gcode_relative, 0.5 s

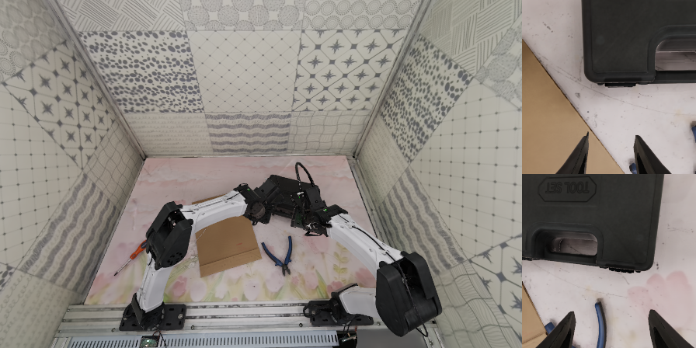R 286 -214 107, 43 6 -90, -22 -96 -17, 70. L 330 -50 86, 33 -12 -94, -35 -94 0, 43. Camera -110 -42 874, 64 -1 -77, -2 -100 0

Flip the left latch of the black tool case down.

T1 G91 G1 X-0.4 Y-0.5 Z-0.6 A-0.2 B0.0 C0.2 S69.9
T2 G91 G1 X0.0 Y-0.3 Z0.2 A0.0 B0.0 C0.0 S42.1
